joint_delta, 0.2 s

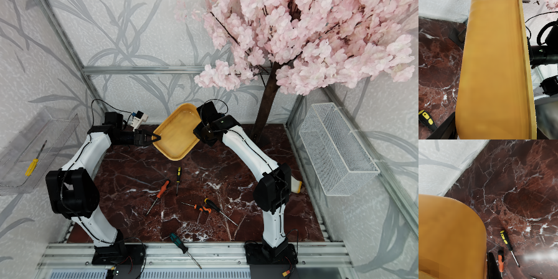R joints 34 112 115 -54 -1 69, 425 -19 252, 50 37 -79, -41 -70 -58, 2. L joints 4 102 89 -51 75 9, 389 165 278, 17 -96 -23, -53 -29 80, 65. Camera -125 -60 888, 64 0 -77, 0 -100 0

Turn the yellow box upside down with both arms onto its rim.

R495465420583484512498 L494498539453471529485
